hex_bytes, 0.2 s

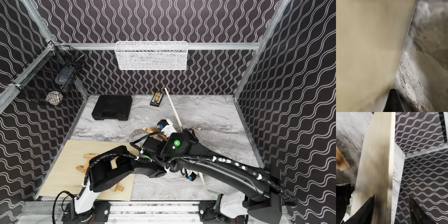R 77 514 294, 35 50 79, 61 -76 22, 51. L 121 790 313, 71 54 44, -47 84 -28, 0. Camera 800, 0 78 63, 100 0 0

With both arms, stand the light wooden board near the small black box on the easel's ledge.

8087E080482C80582C76C800800800800800800FFF
